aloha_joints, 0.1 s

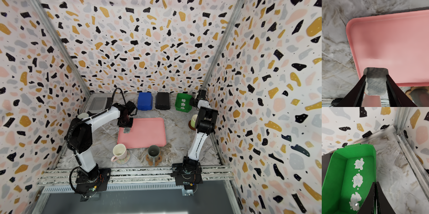R joints -20 119 88 -20 -12 9, 518 -457 100, 67 -2 -74, -32 -91 -26, 4. L joints -35 106 83 -64 -4 -30, 298 111 99, 11 1 -99, -8 -100 -2, 40. Camera -180 -62 891, 64 -9 -76, -8 -100 5
[-0.616, 1.844, 1.449, -1.112, -0.076, -0.527, 0.44, -0.346, 2.071, 1.531, -0.343, -0.205, 0.158, 0.05]

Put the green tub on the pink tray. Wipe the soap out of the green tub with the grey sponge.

[-0.497, 1.715, 1.374, -1.113, -0.076, -0.480, 0.37, -0.344, 2.034, 1.549, -0.354, -0.200, 0.155, 0.00]
